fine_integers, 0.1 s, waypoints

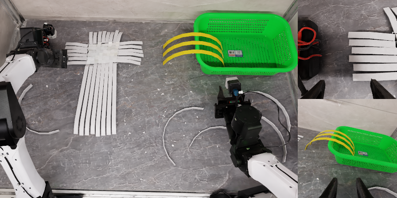R 351 -261 146, 97 0 -26, 5 -98 18, 28. L 536 351 49, 56 -3 -83, -8 -100 -2, 71. Camera 4 -2 859, 40 -1 -92, 0 -100 1
35140,-26073,14637,23985,2285,18380,2841,53625,35145,4935,29982,-1265,9131,7085

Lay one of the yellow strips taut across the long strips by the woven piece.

34859,-21592,17088,22941,6445,17685,2760,52601,28344,8026,29418,-1076,12261,3009
